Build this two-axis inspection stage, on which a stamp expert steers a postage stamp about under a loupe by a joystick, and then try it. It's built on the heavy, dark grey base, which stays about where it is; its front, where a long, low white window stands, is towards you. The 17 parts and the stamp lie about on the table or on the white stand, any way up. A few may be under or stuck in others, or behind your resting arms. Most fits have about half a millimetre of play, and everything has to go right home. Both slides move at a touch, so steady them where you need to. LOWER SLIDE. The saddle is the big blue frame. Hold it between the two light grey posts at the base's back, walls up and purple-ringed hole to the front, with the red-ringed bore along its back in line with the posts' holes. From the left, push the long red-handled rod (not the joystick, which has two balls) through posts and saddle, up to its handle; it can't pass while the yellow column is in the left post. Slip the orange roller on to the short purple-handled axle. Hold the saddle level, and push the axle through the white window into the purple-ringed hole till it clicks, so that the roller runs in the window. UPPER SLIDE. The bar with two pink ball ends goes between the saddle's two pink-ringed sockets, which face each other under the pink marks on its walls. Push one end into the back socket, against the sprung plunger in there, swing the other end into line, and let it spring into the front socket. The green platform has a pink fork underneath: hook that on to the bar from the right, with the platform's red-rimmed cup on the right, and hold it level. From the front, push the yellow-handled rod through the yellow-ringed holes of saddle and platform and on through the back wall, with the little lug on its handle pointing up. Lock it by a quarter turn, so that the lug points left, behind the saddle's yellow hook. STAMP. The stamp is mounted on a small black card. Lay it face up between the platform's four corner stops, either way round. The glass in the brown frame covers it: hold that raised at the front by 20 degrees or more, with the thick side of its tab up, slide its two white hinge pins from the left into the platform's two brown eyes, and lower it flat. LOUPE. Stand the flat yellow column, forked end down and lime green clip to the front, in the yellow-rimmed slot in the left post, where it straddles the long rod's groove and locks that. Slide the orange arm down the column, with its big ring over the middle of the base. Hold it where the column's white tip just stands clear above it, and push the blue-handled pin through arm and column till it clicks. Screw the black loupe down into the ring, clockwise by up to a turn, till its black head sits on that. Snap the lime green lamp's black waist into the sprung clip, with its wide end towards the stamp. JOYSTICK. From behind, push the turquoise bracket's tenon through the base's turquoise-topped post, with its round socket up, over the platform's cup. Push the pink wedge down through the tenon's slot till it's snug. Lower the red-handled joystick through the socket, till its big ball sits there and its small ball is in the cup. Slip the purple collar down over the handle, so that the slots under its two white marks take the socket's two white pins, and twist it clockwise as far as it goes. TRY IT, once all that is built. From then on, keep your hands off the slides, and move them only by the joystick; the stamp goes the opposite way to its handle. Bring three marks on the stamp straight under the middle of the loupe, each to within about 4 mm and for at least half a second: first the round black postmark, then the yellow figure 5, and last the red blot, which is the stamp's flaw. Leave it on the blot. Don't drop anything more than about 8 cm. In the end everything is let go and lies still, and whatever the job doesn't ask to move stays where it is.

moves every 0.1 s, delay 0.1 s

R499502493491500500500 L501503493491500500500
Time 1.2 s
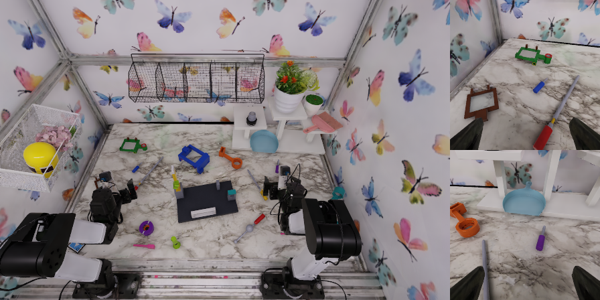C550 R558698376495532594600498506095 L397696368478531592597499524096

R498504486481499501500 L501507486481500500500
R496487489479500502494 L506489490480502499495
R495471496479501503494 L511477496481504497495
R492474501474503505485 L521480501476508494486
R488485500468504506488 L530487502470511491488
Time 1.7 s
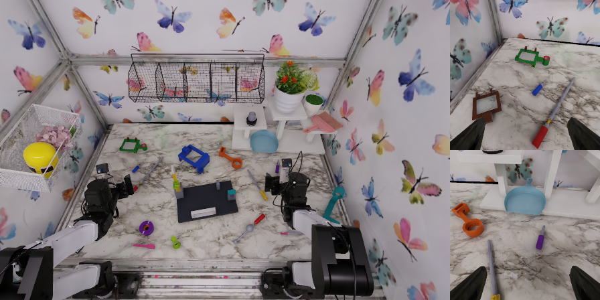C550 R557690376494542590600499507090 L398687368479538590597500523092

R486490492464504505481 L536490498466512490481
R486490483463504503487 L538490493464512490487
R487487470462504501481 L537489481462510491480
R488482461462504499488 L535487472461509491487
R491476449463504497481 L532481459461508492480
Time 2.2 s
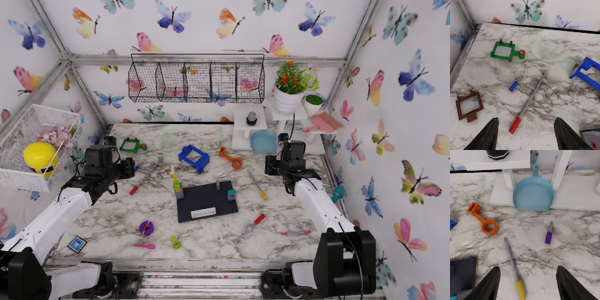C550 R551673379493569572600507504057 L411670374496566575600496509059

R494472441463504495487 L530478450462507493486
R497468435467503494482 L525474444464506495480
R499465434469502493488 L521472441466505496487
R499469452480501495489 L516474458477504497488
R499472472490501497495 L513476474487503498494
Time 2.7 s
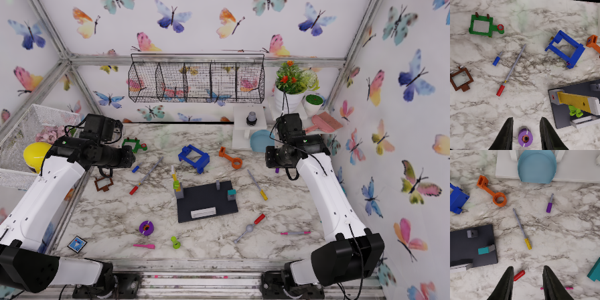C550 R546654365496587548600504502030 L422652364508585552600490501030

R501488483494501498500 L508490483491501499500
R501497489495501498500 L504499488493500499500
R501502492496501498500 L502505490494500499500
R500501495 L502504492495500499500
R500499497 L502503494496500499500
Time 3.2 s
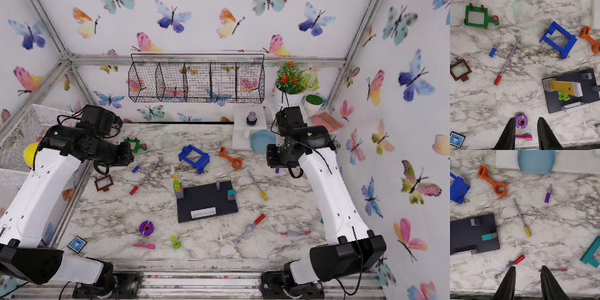C550 R545649361497590543600503501026 L424647360510588546599489500026

R500498498 L501503495497500500500
R500498499 L501502497
R500498499 L501500498
hold
hold
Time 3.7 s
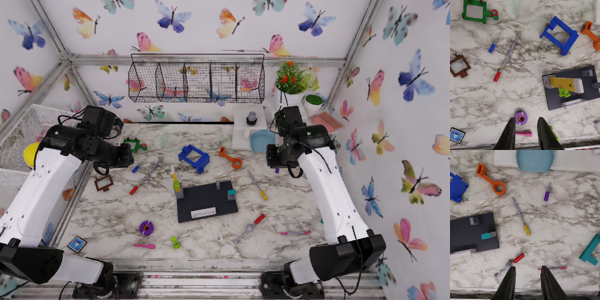C550 R545649360498591542600502501026 L424648359510590543599489500026

hold
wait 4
L513500509505503503500
L525499518511505506500
L548504517514511507500
L559510513515513507500
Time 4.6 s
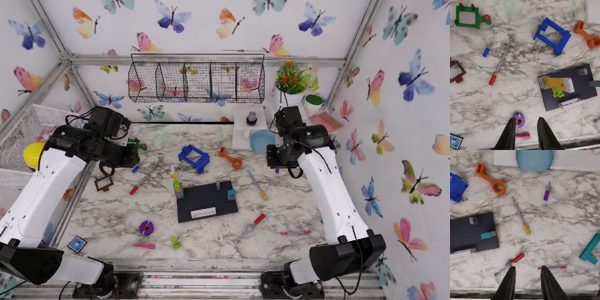C550 R545649360498591542600502500026 L429647359511589545599490495026

L566516502513514507504
L567515497514514505500
L566513490514513504505
L565513485515513503500
L563510480516511500500
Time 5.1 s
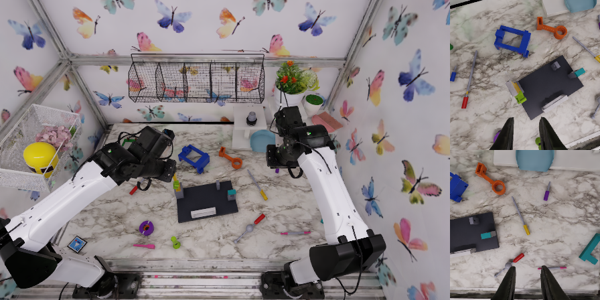C550 R545649360498591542600502500026 L461654354521582553593500464030

L562508477516510498500
L559506478520504493505
L559505479524499489505
L535512500528486486500
L512513522532474483500
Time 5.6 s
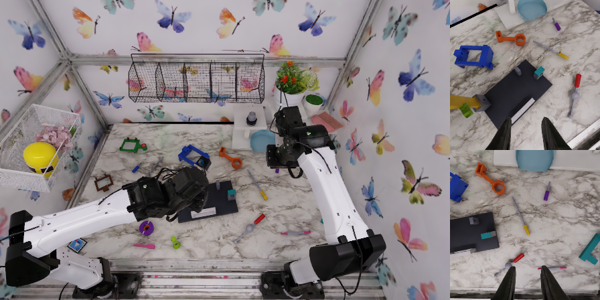C550 R545649360498591542600502500026 L488660338534570562585505448035

L479513546531464483500
L459509556529459483500
L444503553528458483500
L434502549527457484500
L434504536524462488500
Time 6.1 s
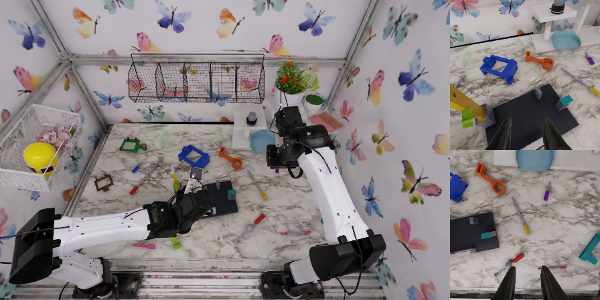C550 R545649360498591542600502500026 L479671350513544589598504483035

L436505526521467492500
L447509515515476497500
L456513508509482500500
L471509504505488501500
L481505502503492501500
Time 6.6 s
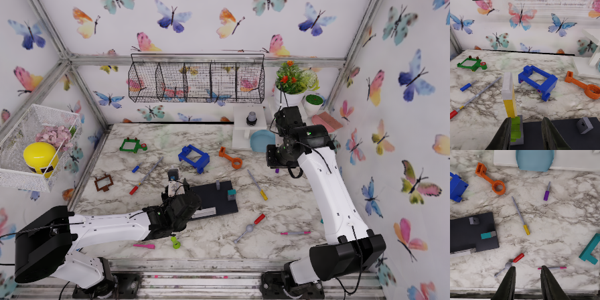C550 R545649360498591542600502500026 L461676358487528595599500514035

L487501502503494501500
L488501501503495501500
L488502501502495501500
L488503501502496502500
L489503501501496502500
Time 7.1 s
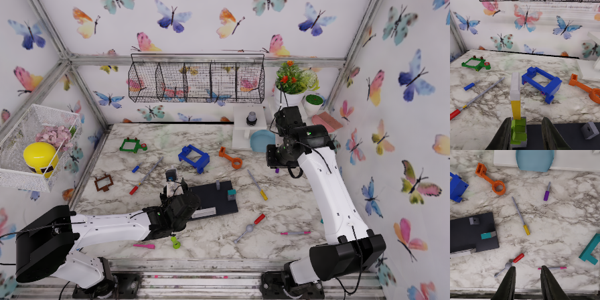C550 R545649360498591542600502500026 L459677359484527595599498517035

L493502500501498502500
L497500500
hold
hold
hold
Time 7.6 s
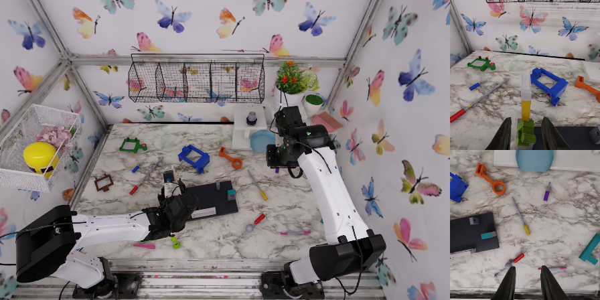C550 R545649360498591542600502500026 L457677359481525595598499520035

hold
L499500500
L498500501
L500499508501501499500
L504497514502503498500
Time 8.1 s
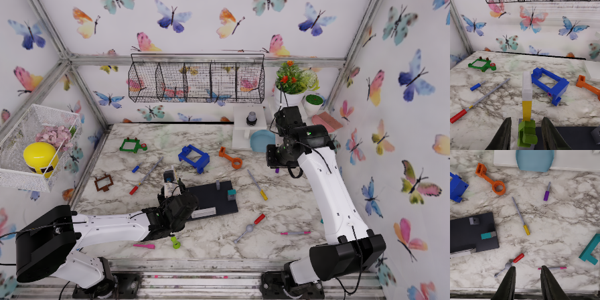C550 R545649360498591542600502500026 L456677359481525595598500520035

L506496513502504498500
L507500513500504498500
L506502512500504499500
L505504512499503499500
L504504510499503499500
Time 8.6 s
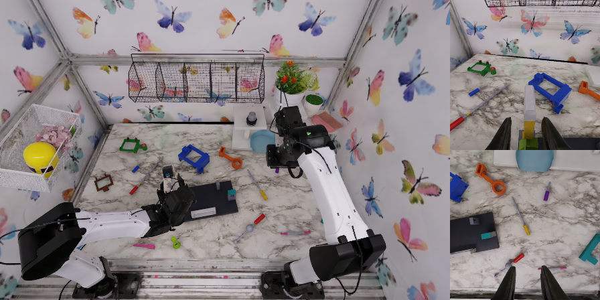C550 R545649360498591542600502500026 L455677364480523595598500521035

L503505508499503499500
L502505507499502499500
L502507506
L502507505498502499500
L504505503498502499500
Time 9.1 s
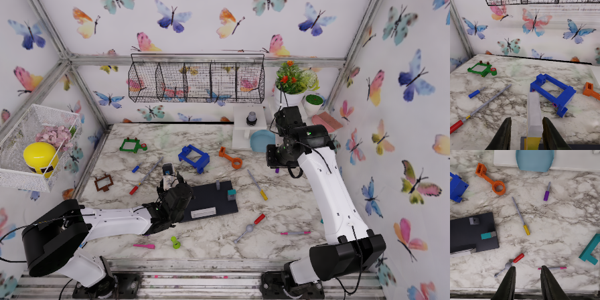C550 R545649360498591542600502500026 L454678367479523595598501522035

L505503502498502499500
L506503501499502499500
L506503501499502499500
L506502501499503498500
L505501501499502498500
